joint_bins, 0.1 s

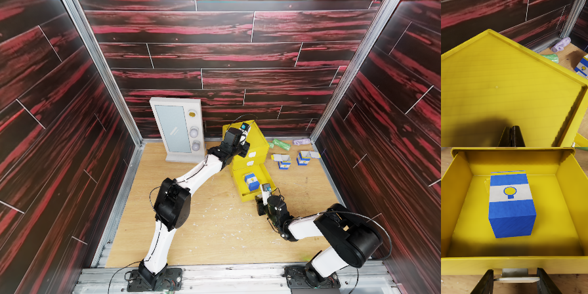R joints 31 93 18 43 15 9, 324 -150 45, 82 22 -52, 25 -97 -1, 37. L joints -36 125 112 -14 -1 0, 519 -71 232, 72 -51 -46, -58 -81 0, 0. Camera -76 60 882, 66 -2 -75, -2 -100 1

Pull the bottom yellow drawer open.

128 122 128 118 127 130 75 128 128 129 128 127 127 0
